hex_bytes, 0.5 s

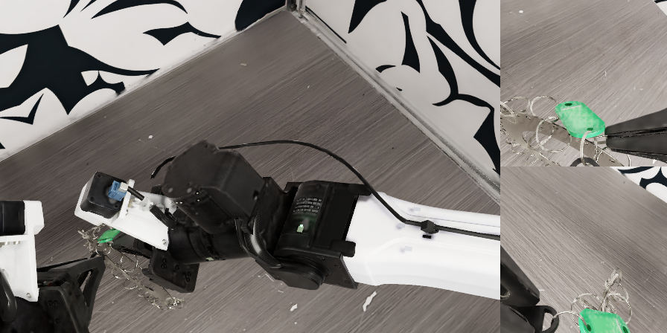R -142 531 212, -83 54 12, 14 -1 99, 2. L -178 526 179, 32 58 75, 92 -38 -10, 17. Camera 753, 0 86 50, 100 0 0

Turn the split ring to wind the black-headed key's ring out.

7FA7F77D97FF8147FCFFF7FF7D680083C8097FDFDF
